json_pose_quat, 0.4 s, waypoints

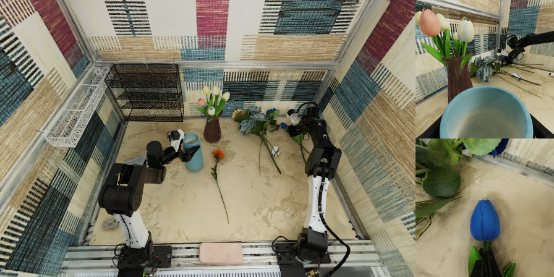R 632 -427 14, 57 23 -79, 37 -93 0, 4. L 423 125 189, 57 -82 0, -82 -57 1, 77. Camera -115 65 884, 62 -1 -78, -2 -100 0
{"right": {"position": [0.632, -0.427, 0.014], "rotation": [0.061, -0.929, -0.178, -0.319], "gripper": 0.004}, "left": {"position": [0.423, 0.125, 0.189], "rotation": [0.334, 0.628, -0.324, 0.624], "gripper": 0.077}}

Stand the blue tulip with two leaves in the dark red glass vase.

{"right": {"position": [0.636, -0.426, 0.057], "rotation": [0.061, -0.927, -0.181, -0.324], "gripper": 0.000}, "left": {"position": [0.422, 0.126, 0.189], "rotation": [0.331, 0.631, -0.321, 0.624], "gripper": 0.035}}
